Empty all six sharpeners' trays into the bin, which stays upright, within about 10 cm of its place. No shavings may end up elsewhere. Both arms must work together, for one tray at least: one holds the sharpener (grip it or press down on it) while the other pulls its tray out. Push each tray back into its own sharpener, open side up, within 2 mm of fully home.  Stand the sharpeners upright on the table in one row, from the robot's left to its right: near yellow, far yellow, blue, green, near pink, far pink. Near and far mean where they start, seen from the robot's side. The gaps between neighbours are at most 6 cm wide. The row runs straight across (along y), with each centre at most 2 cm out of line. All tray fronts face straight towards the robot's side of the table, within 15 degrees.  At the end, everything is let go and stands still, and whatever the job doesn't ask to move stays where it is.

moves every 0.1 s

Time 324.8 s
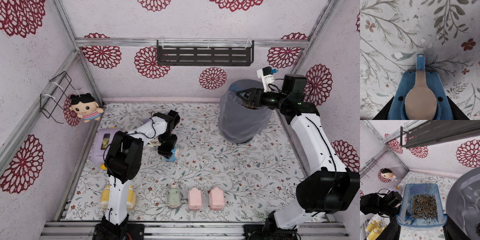C550 R563626398426531560566552555055 L484708376509600497528501596057

R520489505490502505500 L500511500
R522489507492502505500 L499511500
R522490507493502505500 L499511500
R524490509494502505500 L500510500
R523491508495502504500 L499511500
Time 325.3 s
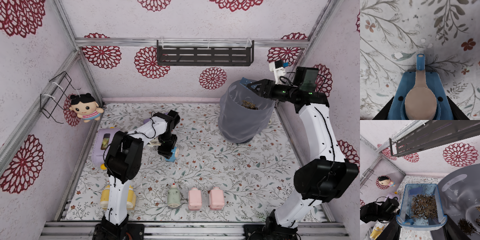C550 R574623405429533563567559545055 L484708376509600497528501596057

R516492504496501503500 L499511500
R510492501498500503500 L500511500
R507492500498499503500 L500511500
R506492499 L500511500
R506491500500499502500 L499510500
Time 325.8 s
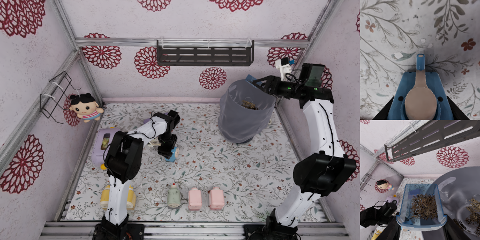C550 R580623408431533564568561541055 L484708376509600497528501596057

R505493499 L500510500
R505492499500499502500 L500510500
R505491500 L499511500
R504492499 L500510500
R501493496485505516500 L499510500
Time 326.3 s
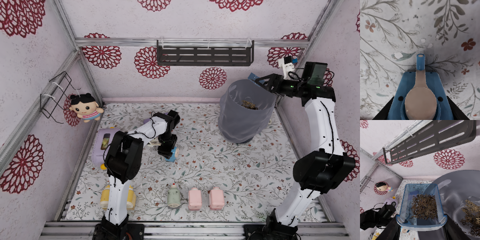C550 R583622410432533565568563539055 L484708376509600497528501596057

R499494495471511530500 L499511500
R497494494460516541500 L500511500
R498493494454519547500 L500510500
R498493495451521550500 L499511500
R498492495450522552500 L499510500
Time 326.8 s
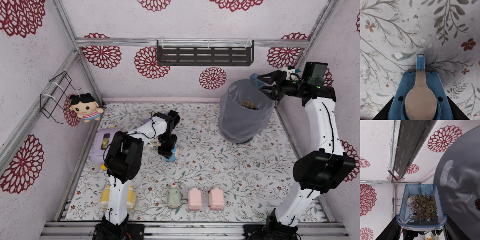C550 R583623409432532566532594487055 L484708376509600497528501596057

R498493495450522552500 L500510500
R498493495449522552500 L500510500
R498493495464515538500 L500510500
R498493495478509524500 L499510500
R498493496489503513500 L499511500
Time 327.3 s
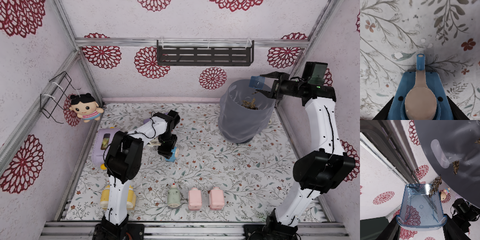C550 R582623409433531567480580443055 L484708376509600497528501596057

R498493496495501507500 L500510500
R498493496499499504500 L500511500
R498493496 L500510500
R498493496 L500510500
R499494497 L500511500
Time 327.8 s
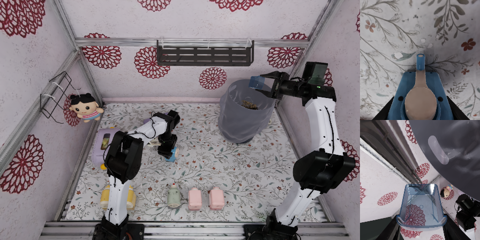C550 R582622409431530566476576440055 L484708376509600497528501596057

R499495497 L500511500
R500496498 L499510500
R500497498 L499510500
R500497499 L500510500
R500497499 L500511500
R500497499 L499511500
